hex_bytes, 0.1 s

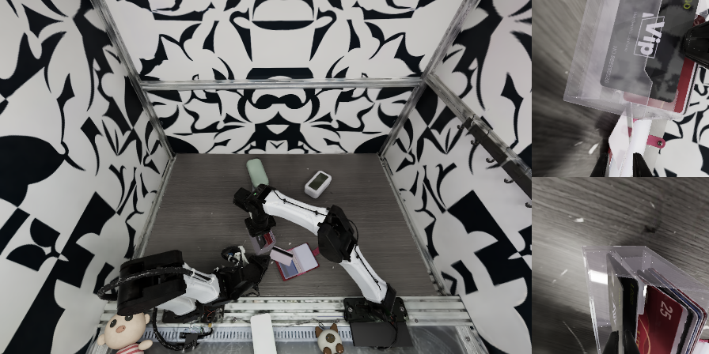R -22 826 378, -1 100 -3, 92 2 38, 3. L 2 855 283, 55 52 66, 33 -85 40, 17. Camera 896, 0 78 62, 100 0 0

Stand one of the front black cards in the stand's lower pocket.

800800800800800800E8B800800800800800800D1D
